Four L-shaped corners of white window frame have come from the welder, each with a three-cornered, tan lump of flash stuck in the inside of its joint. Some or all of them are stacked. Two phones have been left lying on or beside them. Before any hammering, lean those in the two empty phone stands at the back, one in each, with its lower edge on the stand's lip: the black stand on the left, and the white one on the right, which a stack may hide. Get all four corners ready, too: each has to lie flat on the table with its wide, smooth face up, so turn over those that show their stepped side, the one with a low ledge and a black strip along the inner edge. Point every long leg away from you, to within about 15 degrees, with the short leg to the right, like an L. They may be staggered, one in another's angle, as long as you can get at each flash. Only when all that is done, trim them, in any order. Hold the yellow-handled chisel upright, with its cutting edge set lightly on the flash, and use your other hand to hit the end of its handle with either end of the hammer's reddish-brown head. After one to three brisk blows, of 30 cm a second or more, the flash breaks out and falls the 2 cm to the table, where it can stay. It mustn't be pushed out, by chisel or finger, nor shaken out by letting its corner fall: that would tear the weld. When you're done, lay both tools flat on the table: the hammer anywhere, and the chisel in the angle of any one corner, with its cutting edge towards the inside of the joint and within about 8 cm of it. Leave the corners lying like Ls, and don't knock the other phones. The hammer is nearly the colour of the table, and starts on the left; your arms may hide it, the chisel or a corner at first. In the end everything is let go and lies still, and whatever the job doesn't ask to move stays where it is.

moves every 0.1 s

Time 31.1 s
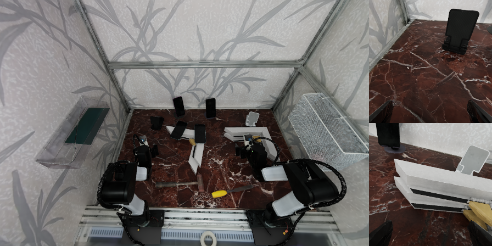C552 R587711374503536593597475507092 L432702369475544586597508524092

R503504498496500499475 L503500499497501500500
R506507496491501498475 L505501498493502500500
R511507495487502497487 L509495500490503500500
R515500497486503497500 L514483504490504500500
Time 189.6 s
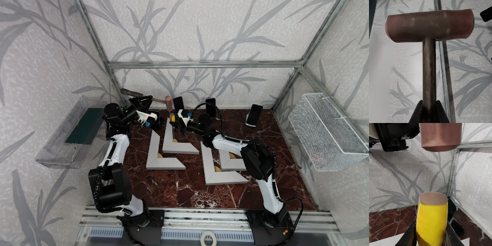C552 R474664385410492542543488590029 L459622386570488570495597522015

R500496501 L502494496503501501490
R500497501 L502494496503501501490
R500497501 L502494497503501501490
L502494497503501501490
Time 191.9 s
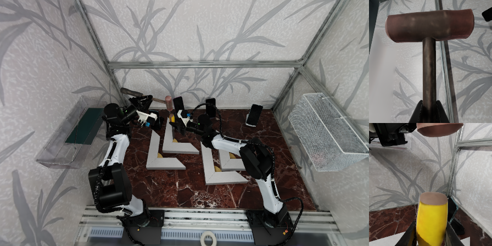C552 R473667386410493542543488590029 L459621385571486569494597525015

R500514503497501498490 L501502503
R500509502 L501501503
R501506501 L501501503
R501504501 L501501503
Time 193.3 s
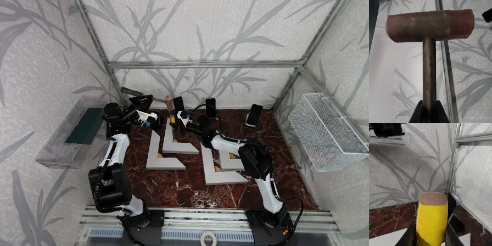C552 R473669386410495543543489589029 L460621385572487569495597524015

R500502499 L499503502
L499503502
L499503501
L499501501
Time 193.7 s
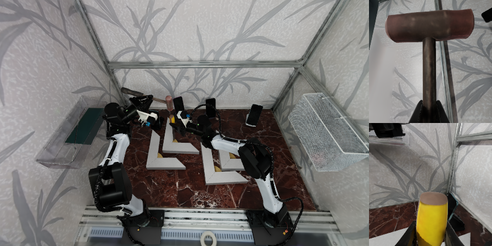C552 R473669386410495543543489589029 L460622386572487569495597524015

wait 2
R501501500 L500499500
R501501501
R500503501 L500498500
R499505501 L500497500
R498506501 L500497500
R498508502
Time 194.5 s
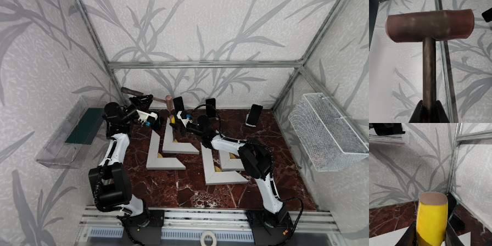C552 R473670386410496543543489589029 L460621386572487569495597524015

R498508502500500499490
R498508502
R498508502 L498573510481500496490
R498508502 L496647520462500491490
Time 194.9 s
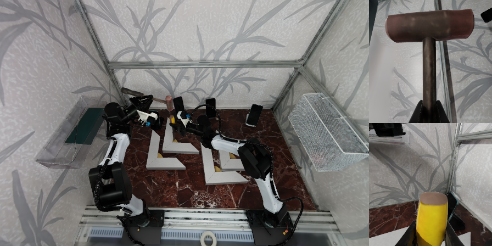C552 R473670386410496543543489589029 L459626387571489569496598520015

R498508502 L498568508482500496490
R498508502 L502457491510500502490
R500492499 L506413479524501507490
R502475496504499504490 L508414477525502507490
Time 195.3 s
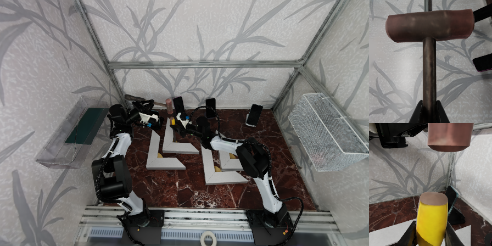C552 R473676387410500544544490589029 L458630391570492571497599514015

R502476496504499503490 L508446477517502504490
R502476496504499503490 L506481485507502502490
R502476496504499503490 L504498493
R501476496504499503490 L503500494
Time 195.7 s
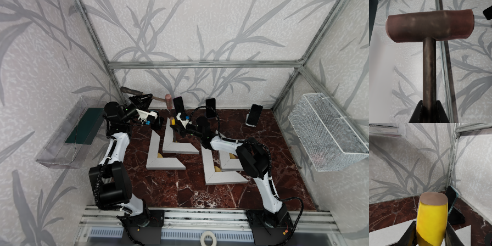C552 R473676387410500544544490589029 L459621387571487569495597524015

R501476496504499503490 L503500495
R501476496504499503490 L502500495
R502477496503499503490 L502500495
R501480497503499503490 L502498496
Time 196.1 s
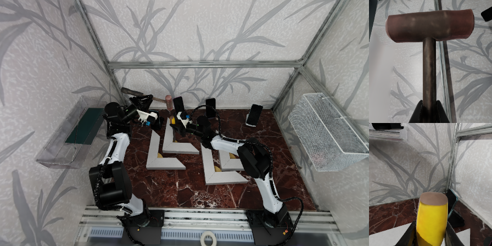C552 R473671387410497544544489589029 L459622387571487569495597523015

R501488498 L502496496
R500498500 L501494497
R499504501 L500495498
R499504501 L500498499
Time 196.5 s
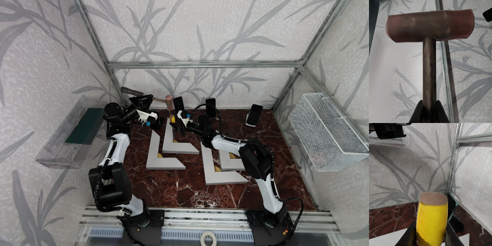C552 R473668386410495543543488589029 L460621386571486569495597525015

R499504501
R500504501 L499502501
R500504501 L499502501
R499504501 L499502501
R499504501 L499502501
R499504501 L499502501
R500504501 L499501501
R500504501
R499504501
R499504501 L501492497502499500490
R499504501 L501484493504498500490
R499504501 L503468484509496500490
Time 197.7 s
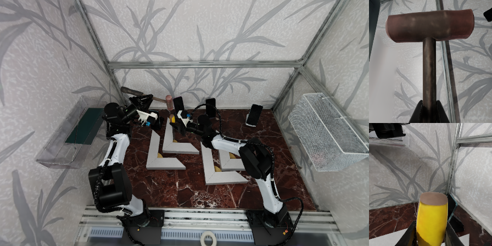C552 R473668386410495543543488589029 L460620385571485568494596526015

R499504501 L505454476512494500490
R499504501 L506440466517492499490
R500504501 L506433460519491498490
R500503501 L505434456520489497490
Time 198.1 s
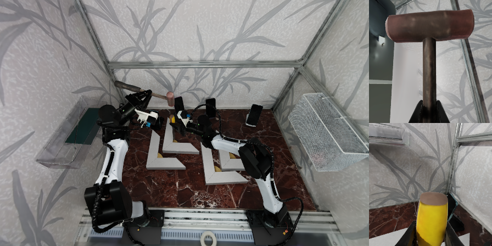C552 R473669386410495543543489589029 L464602371570474567492590543015

L502436455519488495490
L500442455517487493490
L497445455516486491490
L493453454514485488490
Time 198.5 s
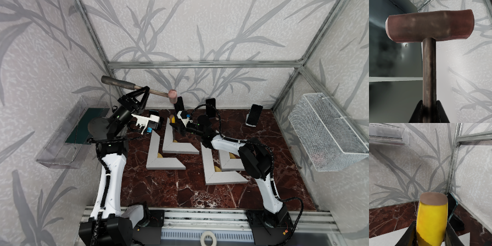C552 R473669386410495543543489589029 L469582350566458562490577563015

L489460455511484486490
L484479458503481484490
L481494463496479482490
L478526481484478484490
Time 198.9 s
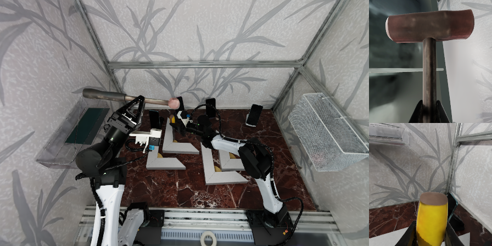C552 R473669386410495543543489589029 L471572324557443560492568573015

L475552499474477487490
R500490500 L472578527465475491490
R500481499 L471593545460474494490
R497467495500498500490 L467598558459470496490
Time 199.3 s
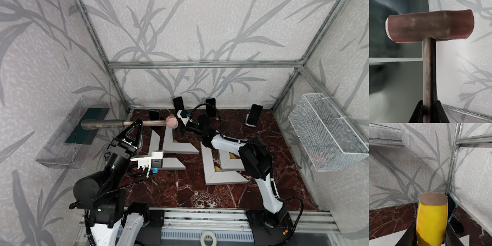C552 R473667387410494543543488589029 L469587318544453577490582556015

R494458490500496499490 L463594556462468498490
R483463471500486499490 L454576546469464496490
R472470452501477499490 L447556536477461495490
R461479435501469499490 L442526525488461490490
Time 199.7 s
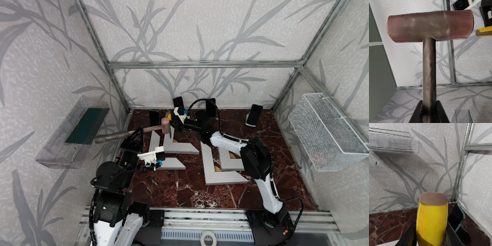C552 R467660381405494532532487594029 L459614333514487598481597515015

R454487427501465499490 L441503519497461486490
R457496435500468498490 L449492514506467484490
R462512447499472496490 L458488510511473483490
R475532466496481493490 L474494506514483486490
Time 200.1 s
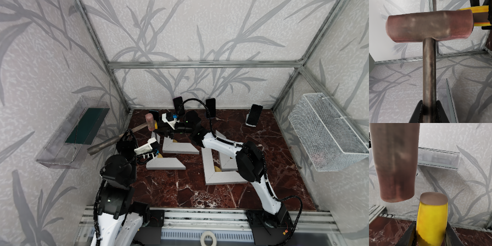C552 R452653361401489501503482598029 L445622339480497598486599500015

R484543480495488493490 L487497505514491490490
R493542485496491494490 L494494503516496492490
R495535484498492496490 L496487501517497493490
R497522483499493497490 L498475501518499494490
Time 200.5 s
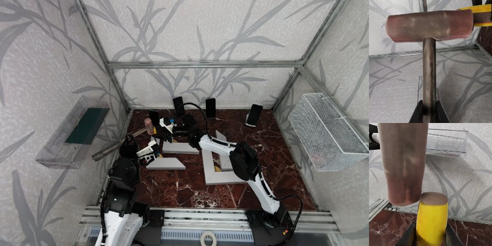C552 R450663361400493498499487599029 L443632339475499597488599498015

R499514483500493498490 L499467500518499494490
R499511483500493498490 L498463501517499495490
R499510483500493498490 L499463501517500495490
R499511483500493498490 L498463501516499495490
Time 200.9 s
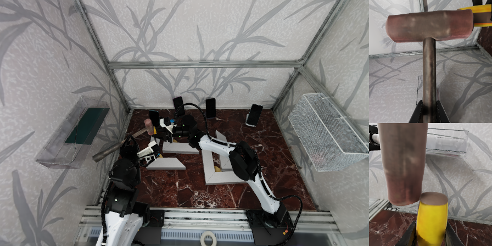C552 R450663361400492498499486599029 L443633339475499597488599499015

R498512483500493498490 L499464501516500495490
R498512484499494497490 L499463501516500495490
R498510484499494497490 L498462499517500495490
R497507485500494498490 L498462498517500495490
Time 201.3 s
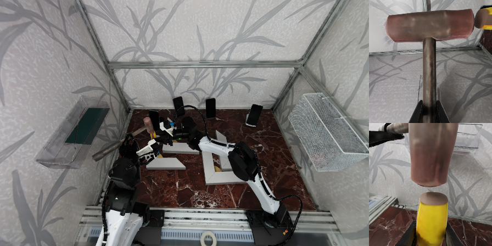C552 R450667354401494489490487599029 L442631340474496596491600502015

L500468496514501497490
R503497515500506500490 L503474496511502498490
R505497521499508500490 L503478496509502499490
R505496520499508500490 L503481496507502499490
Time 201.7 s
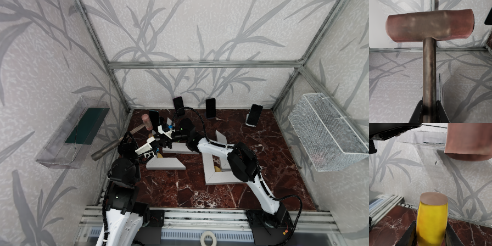C552 R449667352401494486487486598029 L442628340473491596493599507015

R503497515499507500490 L502483496507501500490
R500497508499504500490 L502485497506501500490
R499496501 L501489498505500500490
R498496498 L501491499504500500490
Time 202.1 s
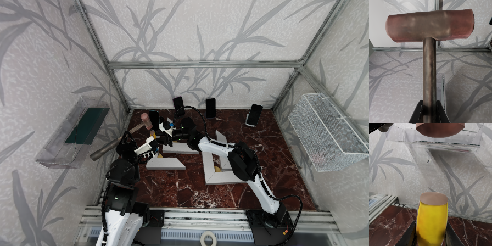C552 R450668356400495492492487599029 L442625340473489596493599510015

R499495497 L501492500504500500490
R499495497 L500492500503500500490
R500495498 L500492499503500500490
R500495499 L500492500503500500490
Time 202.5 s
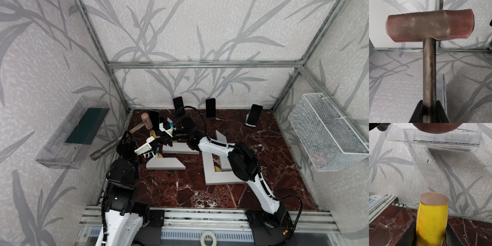C552 R450668356400495492493487599029 L442625339474489596493599510015

R500495499 L500493500503500500490
R500495499 L500494500503500500490
R500495499 L500494500503500500490
R500496499 L500494500503500499490
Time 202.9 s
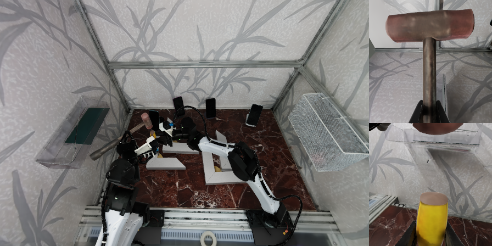C552 R450667356400495492493487599029 L442625340474489596492599510015

R500496499 L500494500503500499490
R500497499 L500494499504500499490
R500498499 L500493499504500499490
L500493498504500499490
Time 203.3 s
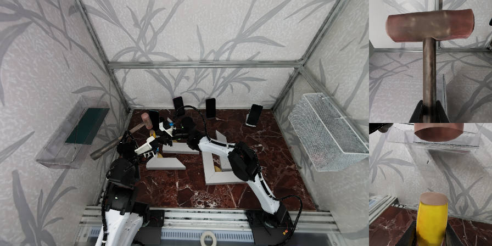C552 R450667356400494492492487599029 L442625340474489596492599509015

L500493498504500499490
L500493498504500499490
R502503501500501499490 L500494500503500499490
R504506503499501499490 L500495502
R504508503 L501495504502500500490
R503511502499501498490 L501496505
R502511502 L501496505
R502512502 L501494503502500500490
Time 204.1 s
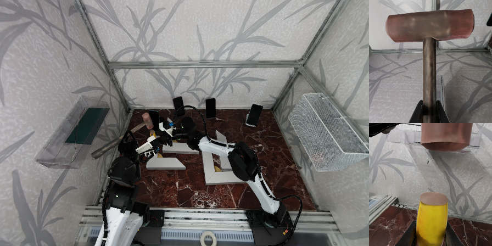C552 R450667356401494492492487599029 L442626341474491596492599507015

R502512502 L500492501503500499490
R502512502 L500492501503500499490
R502512502 L500491500504500499490
R502512502 L500491500504500499490
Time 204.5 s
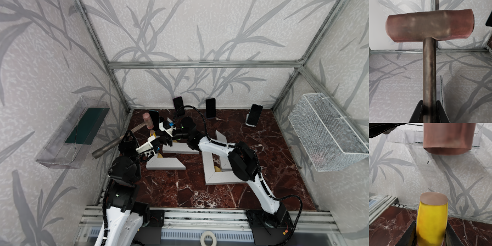C552 R450667356401495492492487599029 L443627342474491596492599507015

R502512502 L500491499504500499490
R501510502 L500490499504500499490
R501507502 L500490499504500499490
R501504502 L500490499504500499490
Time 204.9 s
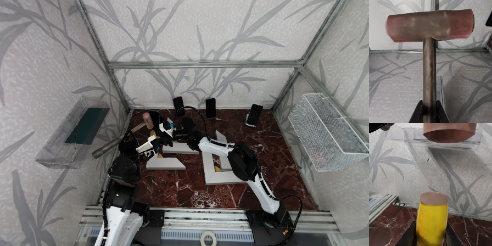C552 R450669356400496492492488599029 L443627342474491596492599507015

R500504501 L500491499504500499490
R500503501 L500492499504500499490
L500493499504500499490
L500493499504500499490
L500493499504500499490
L500493499504500499490
L500492499504500499490
L500492499504500499490
L500492499504500499490
L500492499504500499490
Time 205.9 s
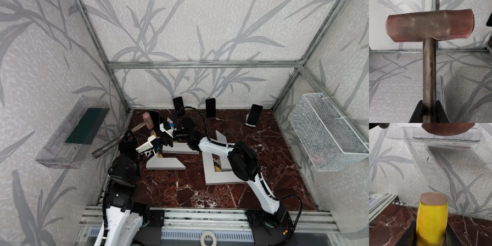C552 R451669356400496492493488599029 L443626342474491596492599507015

L500493499504500499490
R500500502 L500492500504500499490
R502498503 L500492500503500499490
R501500503 L500492500503500499490
R500502503 L500492500503500500490
R499504502499500500490 L500492500504500499490
R498506502 L500492500504500499490
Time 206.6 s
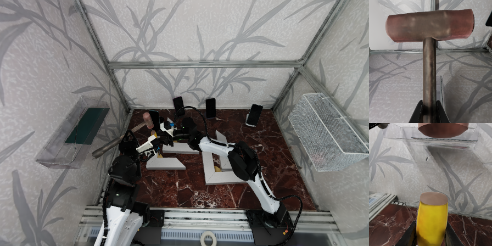C552 R451669357400496493493488599029 L443627342474492596492599506015

R497508502 L500491499504500499490
R497509502499500499490 L500491499504500499490
R497509502 L500491499504500499490
R497507502 L499491499504500499490
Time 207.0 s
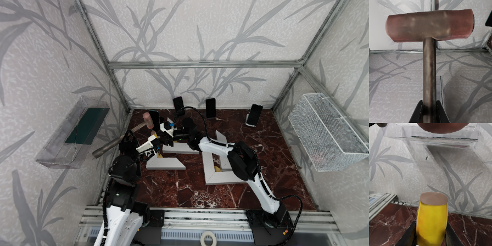C552 R451670357400496493493488599029 L443627342474492596492599506015

R497507502 L501555507489500503490
R497507502 L503618515473501506490
R497507502 L501551507489501503490
R497507502 L499460494508500499490
